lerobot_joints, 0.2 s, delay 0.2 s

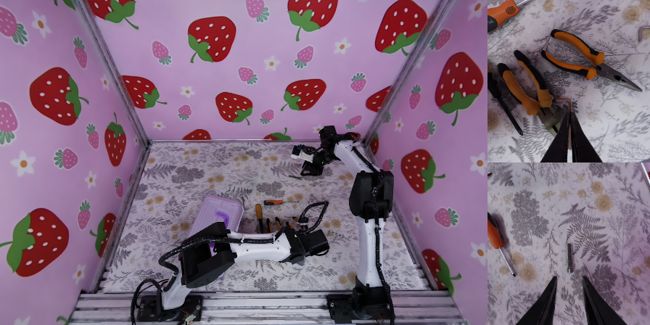R joints 5 136 121 -62 -25 -63, 504 -198 72, 17 43 -89, 93 -36 1, 37. L joints -73 117 84 -40 -20 -44, 180 -102 38, 40 -15 -91, -44 -89 -5, 4. Camera -117 65 880, 64 0 -77, -1 -100 -1
{"right_j1.pos": 4.5, "right_j2.pos": 135.7, "right_j3.pos": 120.6, "right_j4.pos": -62.4, "right_j5.pos": -25.3, "right_j6.pos": -62.5, "right_grip.pos": 39, "left_j1.pos": -73.3, "left_j2.pos": 117.3, "left_j3.pos": 83.7, "left_j4.pos": -40.3, "left_j5.pos": -20.1, "left_j6.pos": -43.6, "left_grip.pos": 4}

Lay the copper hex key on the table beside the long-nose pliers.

{"right_j1.pos": 4.5, "right_j2.pos": 135.7, "right_j3.pos": 120.6, "right_j4.pos": -62.4, "right_j5.pos": -25.3, "right_j6.pos": -62.5, "right_grip.pos": 39, "left_j1.pos": -75.3, "left_j2.pos": 115.7, "left_j3.pos": 82.4, "left_j4.pos": -34.9, "left_j5.pos": -20.3, "left_j6.pos": -41.9, "left_grip.pos": 0}
